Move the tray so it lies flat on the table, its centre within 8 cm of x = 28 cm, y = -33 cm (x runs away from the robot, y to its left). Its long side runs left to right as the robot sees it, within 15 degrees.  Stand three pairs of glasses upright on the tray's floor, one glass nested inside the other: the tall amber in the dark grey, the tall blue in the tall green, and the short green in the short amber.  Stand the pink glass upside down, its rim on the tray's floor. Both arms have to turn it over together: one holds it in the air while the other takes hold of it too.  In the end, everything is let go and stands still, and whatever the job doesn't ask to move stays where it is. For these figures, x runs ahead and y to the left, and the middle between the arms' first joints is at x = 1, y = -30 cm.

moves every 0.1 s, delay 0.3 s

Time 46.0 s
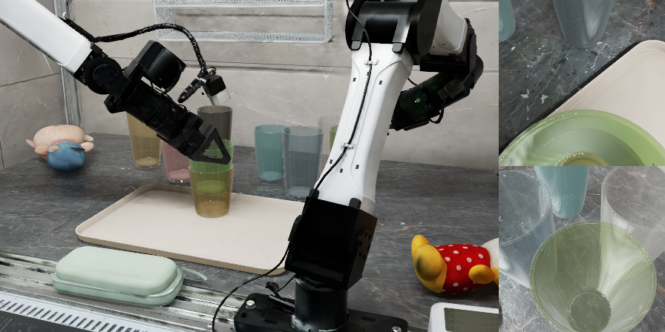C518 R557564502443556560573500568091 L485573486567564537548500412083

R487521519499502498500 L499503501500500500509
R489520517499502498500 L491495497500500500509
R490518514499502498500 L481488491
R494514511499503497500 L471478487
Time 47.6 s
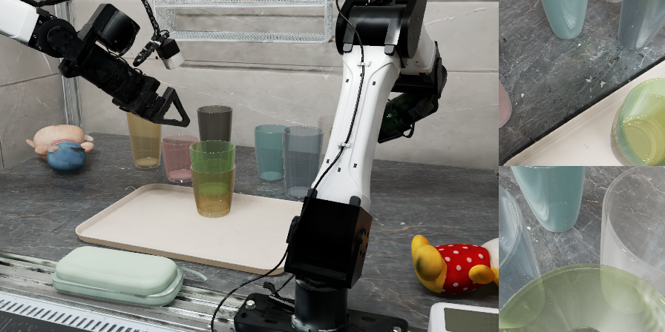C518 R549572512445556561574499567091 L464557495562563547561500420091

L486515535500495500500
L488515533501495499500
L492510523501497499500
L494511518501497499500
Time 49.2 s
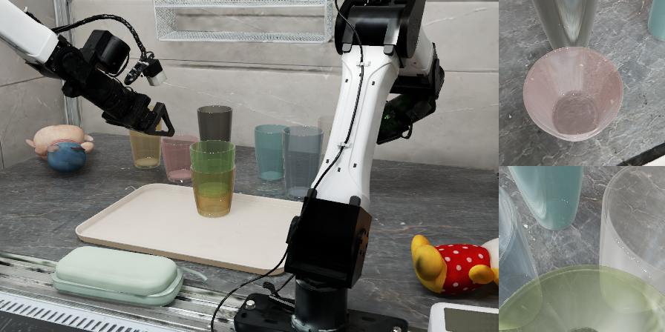C518 R549573512446557562574498567091 L452569521552563558574501433091

L497503500
L497503500
L497504500
L497503500
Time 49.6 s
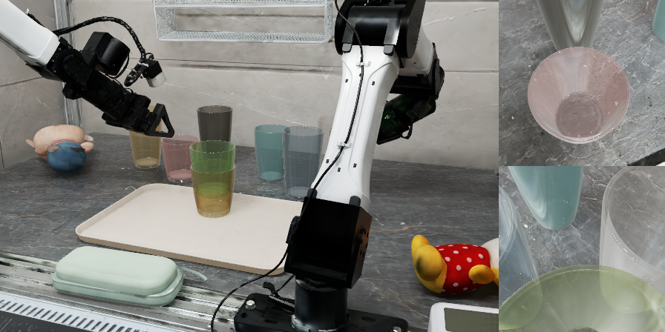C518 R549573512446557562574498567091 L452570522552563559575501433091

L497503500
L498502499
L499502499
hold
hold
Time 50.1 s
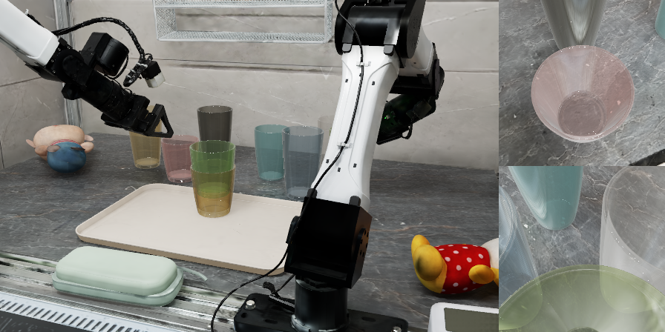C518 R549573512446557562574498567091 L451570522551563559575501434091

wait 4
R500499500500500500460 L505506505
R500499500500500500460 L511510512
R500499500500500500460 L518515520
R500499500500500500460 L525510527503500498500
R500486500500500500460 L528504532506500495500
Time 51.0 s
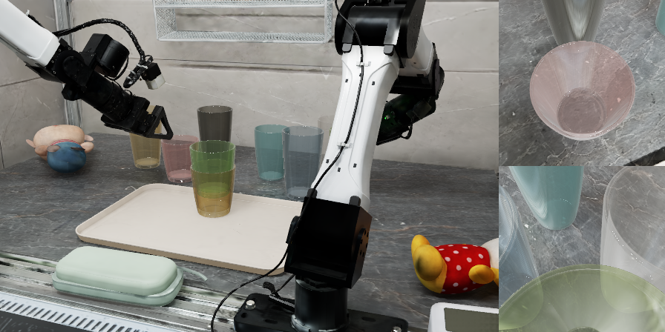C518 R549573512446557561574499567081 L451573522550565557575500434091

R500474499 L529503533507500495500
R510470489500502500490 L525499528507500495500
R521467481502504498490 L522495524506500495500
R528467476504505497490 L518491520506500495500
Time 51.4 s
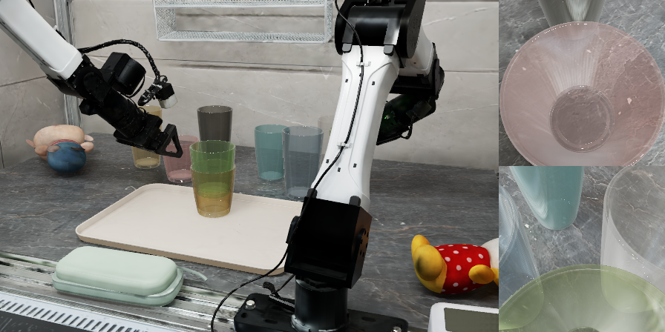C518 R549573511445558561574500567082 L455583527548569555575500434091

R518465468506507496490 L516489518506500495500
R501467462506507496490 L514490515505500496500
R490471462506506497490 L512491513505500496500
R482470472507507496490 L511490512505500496500
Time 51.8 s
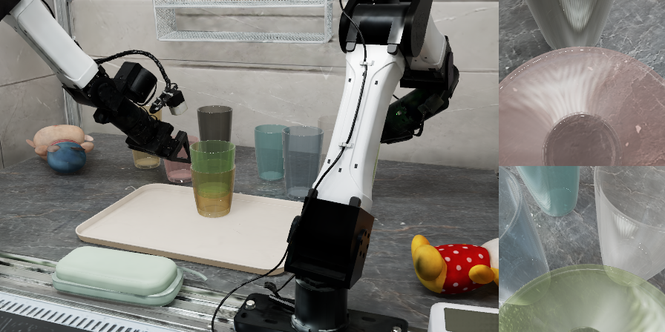C518 R555571505447559561578505563082 L460587532549568555575500434091

R479471478508509495490 L510489511504500496500
R476472480507510495490 L510488511504500496500
R472471485507511494490 L510487510504500496500
R470472490507512494490 L508488509504500497500
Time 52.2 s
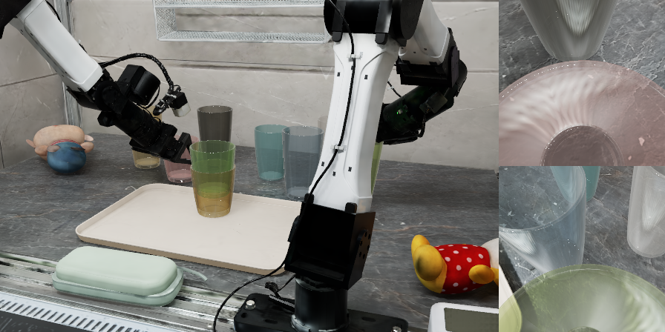C518 R550568491450559564582507558082 L461588534549567556575500434091

R469474492507513495490 L507489508504500497500
R470476493507514495490 L507488508504500497500
R472476495507516496490 L507488508504500497500
R472476496507517496490 L507490507504500497500
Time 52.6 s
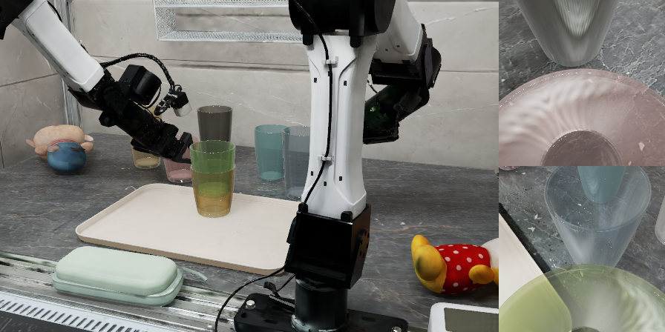C518 R538565482457560567586506551082 L462588534549567556575500434091

R472479498508518497490 L505493505503500498500
R472481499508519497490 L502497502
R473484499508520497490
R481490503509521498490
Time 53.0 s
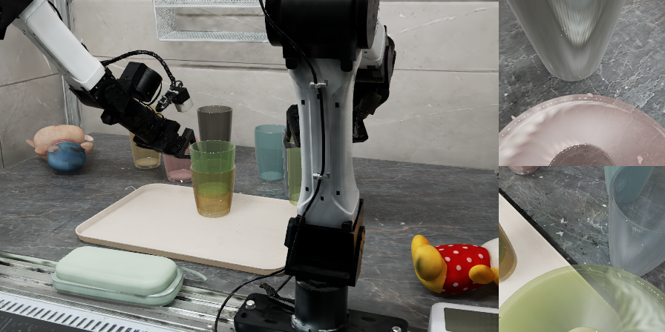C518 R524563476464561570590505543082 L463586536551564558575500434091

R490495507510521498490
R498496510511521499490
R501492512512519499490
R501484515514516499490
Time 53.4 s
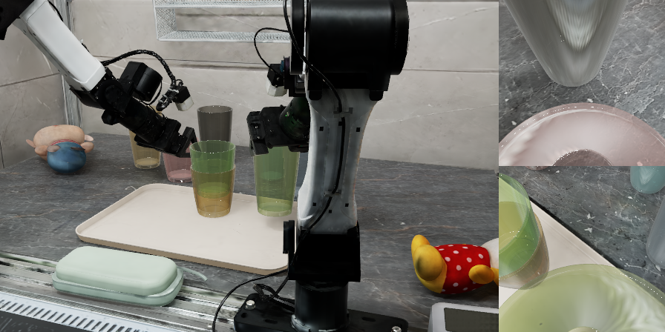C518 R510567471472564571594504534082 L464585536551563558575500434091

R504478516514513500490
R506482514512510500490
R507485513511507500490
R505488512511505499490
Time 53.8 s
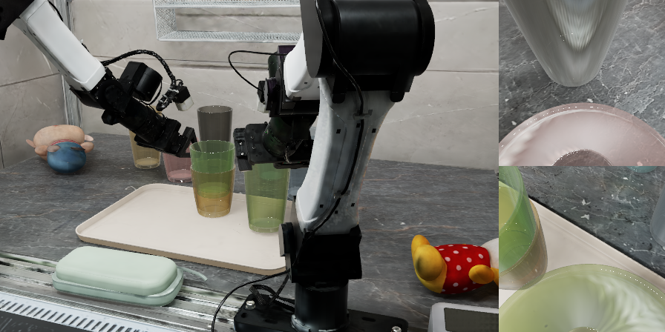C518 R507572470481565574597502523082 L464585536551563558575500434091

R504491511510504499490
R504493510509504499490
R504496508507504499490
R504496506506504499490
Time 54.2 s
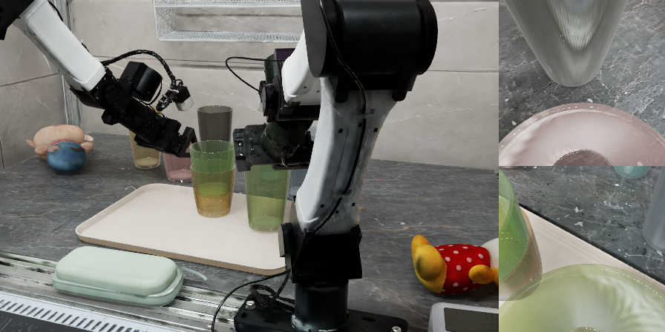C518 R507572472484562577598502520082 L464585536551563558575500434091

R504496505504504499490
R504496503504503499490
R504496503503503499490
R503496503503503499490
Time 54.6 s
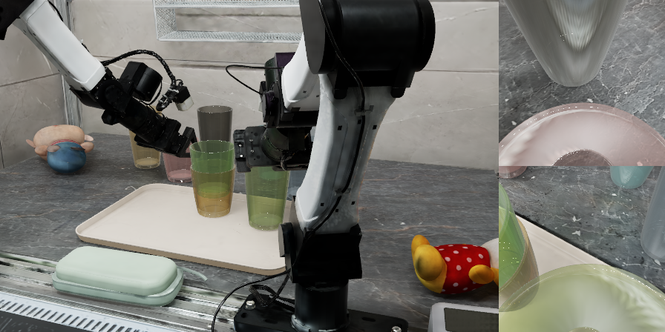C518 R508572473484559579598501519082 L464585536551563558575500434091

R503496503503503499490
R503496502503503499490
R503496502502503499490
R503496502502502499490
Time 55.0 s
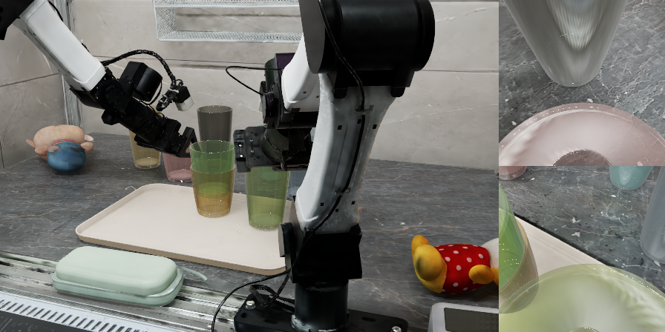C518 R508572473484558580598501519082 L464585536551563558575501434091

R502496502
R501496502
R500496501
R499496501
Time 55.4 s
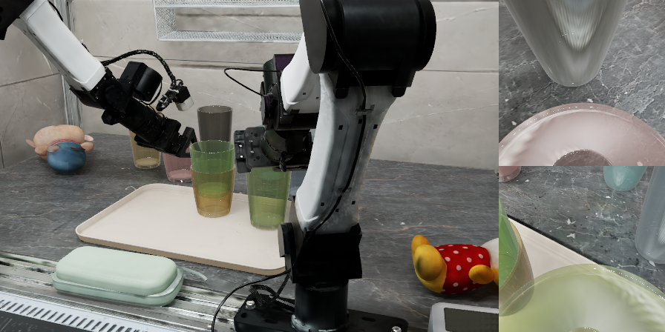C518 R508572473487558580599500516082 L464585536551563558575501434091

R499497501
R499497501
R499497501
R499497501
R499497501
R499497501
R499497501501500500514 L500500500499500500460
R499497501501500500511 L500500500499500500460
R499497501501500500510 L500500500500500500460
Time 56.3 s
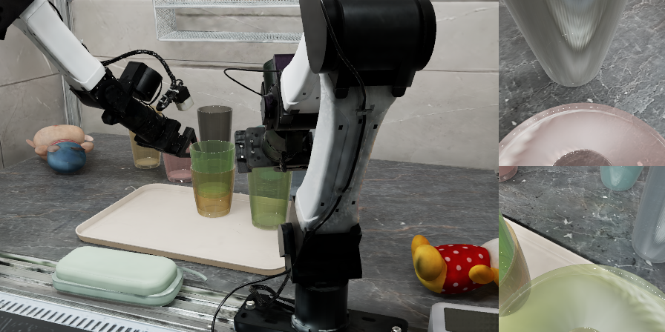C518 R509572474488558581599500516082 L464585536551563558575501434091

R499498501 L500500500500500500460
L500500500500500500460
hold
R502492489
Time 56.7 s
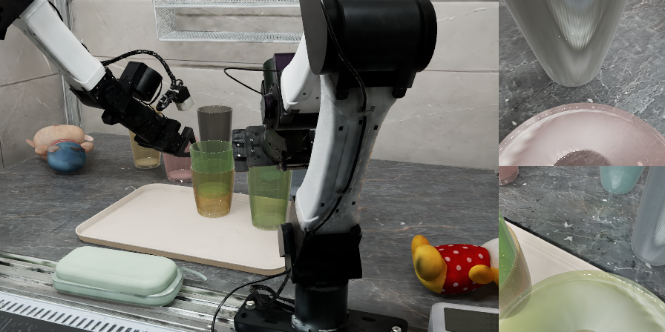C518 R509572474487557581599500516091 L464585536551563558575501434082

R504484477
R506477465500501503500 L500488500
R507479457498501506500 L500475499499499499490
R504492461496503513500 L499466494498496492490
R501502467494504519500 L499456489497493484490
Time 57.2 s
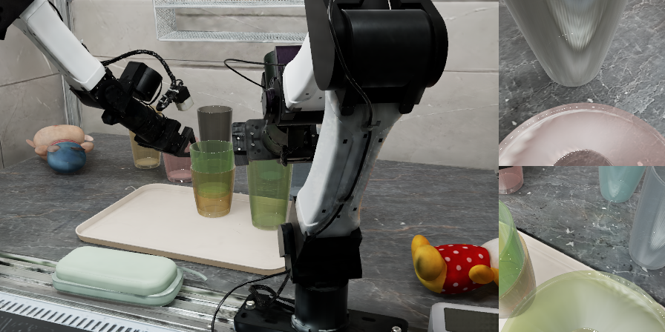C518 R509566471487553584599499516091 L464585536551563558575501434082

R496506475493504524500 L500454484497491477490
R493505479494503527500 L500461478495490474490
R488502483494502528500 L503467474494491472490
R486498486496502529500 L506466473494491471490
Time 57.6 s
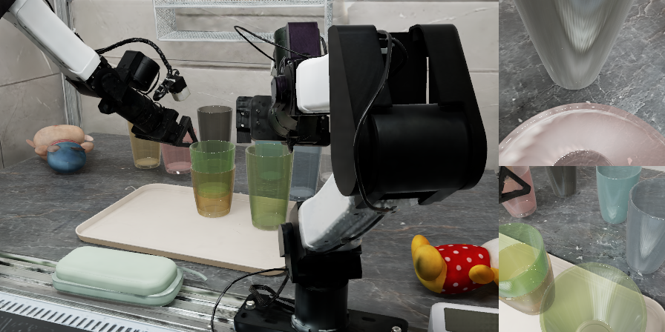C518 R510554461483543589599510514091 L462578535552562559577495437082

R484496490496502530500 L507461473494492469490
R482496492496501530500 L507458475494492468490
R480494494496500530500 L506458475494493468490
R479490496497499530500 L506460474493493468490
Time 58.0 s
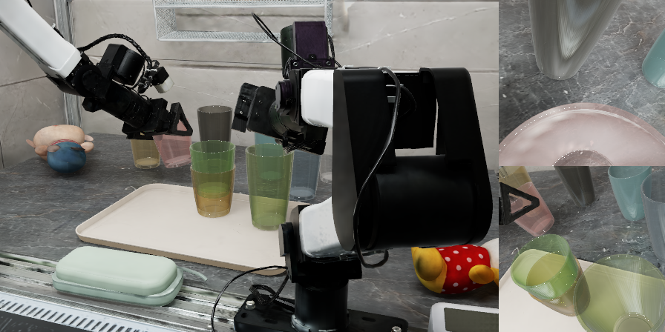C518 R507551456476537590593535511091 L461573526558556559580474446082

R480488499498499530500 L505462473492494468490
R480487500498499531500 L505462472492495468490
R479487502497498531500 L505462473492496468490
R479486503497498530500 L504462473491496468490
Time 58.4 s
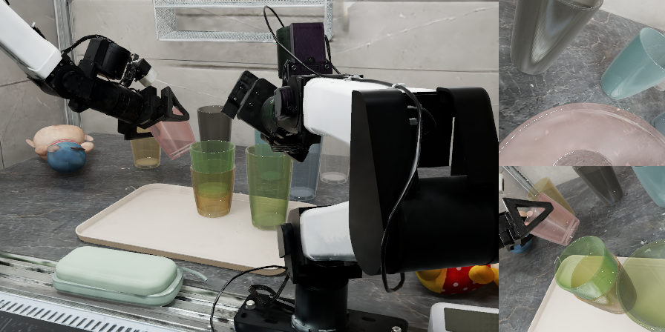C518 R502548455466530589580560510091 L461565517565546560575451456082

R479485505497497530500 L504462473490497469490
R479488506496497530500 L503463472490497469490
R480490508495496530500 L502463472490497469490
R480489509496495529500 L501465472489498469490
